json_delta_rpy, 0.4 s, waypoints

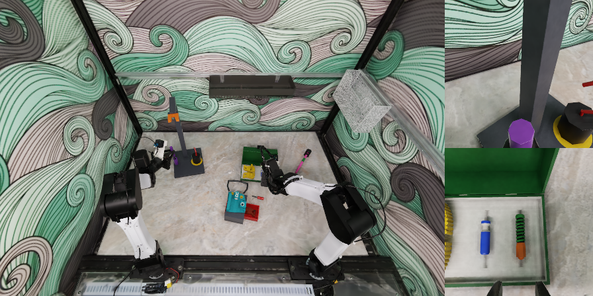R 377 -181 51, 61 -11 -79, -14 -99 2, 27. L 490 311 120, 85 -46 -24, -47 -88 2, 13. Camera -123 49 879, 64 1 -77, 0 -100 0

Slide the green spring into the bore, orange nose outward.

{"right": {"position": {"x": 5.0, "y": -4.4, "z": -4.5}, "rotation": {"roll": 0.8, "pitch": -2.0, "yaw": 0.7}, "grip": 0.28}, "left": {"position": {"x": 0.4, "y": 0.5, "z": -8.4}, "rotation": {"roll": 0.5, "pitch": -0.5, "yaw": 0.0}, "grip": 0.00}}
